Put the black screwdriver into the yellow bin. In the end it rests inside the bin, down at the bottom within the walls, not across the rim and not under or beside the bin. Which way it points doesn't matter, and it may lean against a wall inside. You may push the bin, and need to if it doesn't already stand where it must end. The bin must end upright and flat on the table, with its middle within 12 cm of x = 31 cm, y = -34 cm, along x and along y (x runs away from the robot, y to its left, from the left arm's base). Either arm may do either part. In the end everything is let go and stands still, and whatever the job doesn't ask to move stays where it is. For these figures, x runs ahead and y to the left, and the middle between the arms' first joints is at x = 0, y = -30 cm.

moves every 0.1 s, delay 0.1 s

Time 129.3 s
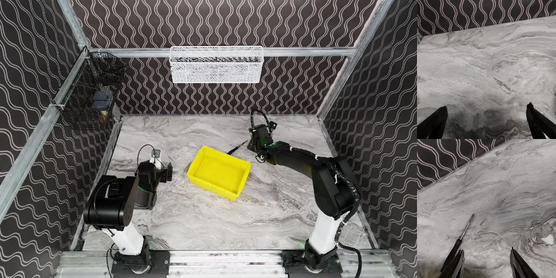C552 R558699400514570570588523459053 L446712384505545589599509489093

R468520503479509505500
R467522502479509506500
R479521493483506503500
R482524491483506503500
R484524490484505502500
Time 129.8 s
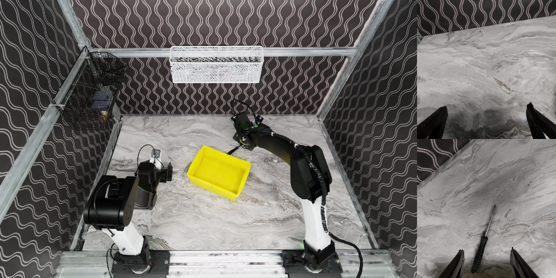C552 R545702408513582556582523447053 L446712384505545589599509489093

R481522497486505503500
R486519493488503501500
R490519490488503501500
R493519490489502500500
R493518493490502501500
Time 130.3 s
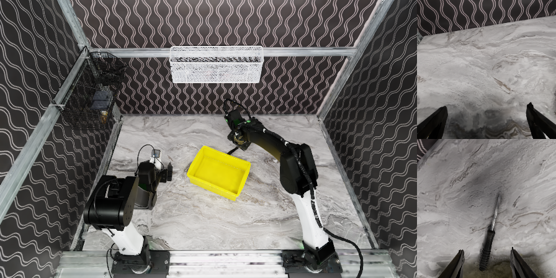C552 R539707410511588547578522441053 L446712384505545589599509489093

R494519492491502500500
R495518492492502500500
R495517492492502500500
R494515493493501500500
R494515494493501500500
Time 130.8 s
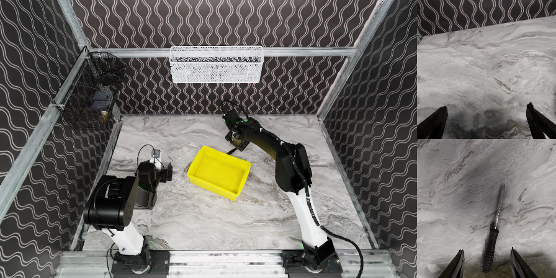C552 R537710410509591542576521438053 L446712384505545589599509489093

R496513493493501499500
R498511492494500498500
R500510491495500498500
R500509491495500498500
R500509491495500498500
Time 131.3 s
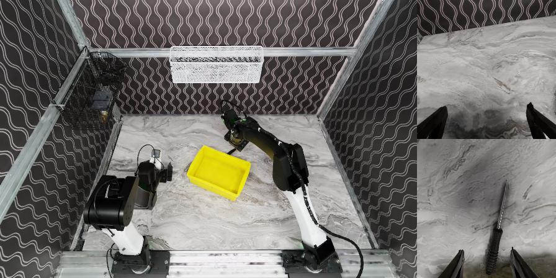C552 R535712411508591540575521437053 L446712384505545589599509489093

R500509491495500498500
R500507493496500498500
R499505495
R499502498
hold
